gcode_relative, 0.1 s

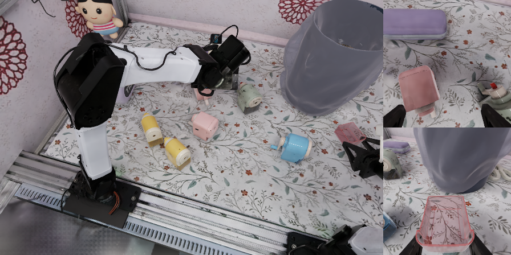R 299 -342 84, 78 51 -36, 54 -84 -2, 54. L 402 86 122, 68 8 -73, 17 -98 4, 85. Camera -134 -5 695, 50 16 -85, 28 -96 -2

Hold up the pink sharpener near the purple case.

T1 G91 G1 X0.0 Y0.0 Z0.0 A0.0 B0.0 C0.0 S33.1
T2 G91 G1 X-1.2 Y-0.9 Z-0.6 A0.3 B0.5 C1.8 S86.0
